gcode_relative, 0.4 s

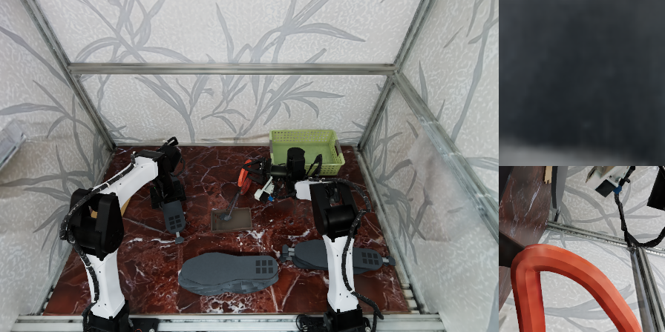R 485 -53 138, 15 99 -6, -21 9 97, 56. L 378 216 74, 0 2 -100, 35 -94 -2, 65. Camera -124 -59 888, 64 0 -76, 0 -100 0

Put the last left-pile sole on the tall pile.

T1 G91 G1 X0.0 Y0.0 Z0.0 A0.0 B0.0 C0.0 S15.4
T2 G91 G1 X7.6 Y-18.3 Z-3.0 A0.0 B-0.1 C15.9 S24.3
